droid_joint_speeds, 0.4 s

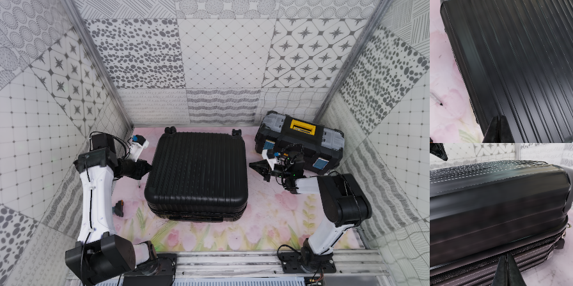R joints 5 101 39 46 -64 -11, 364 -119 144, 33 93 -14, 93 -35 -10, 0. L joints 18 75 80 -74 34 33, 285 303 258, 44 -45 -78, -41 -87 27, 0. Camera -104 58 895, 62 -1 -78, -1 -100 0

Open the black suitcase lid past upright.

[0.19, -0.82, -0.12, -1.63, -0.03, -0.32, 1.00, 0.73, 0.51, -0.63, 0.04, 0.62, 0.94, 1.00]
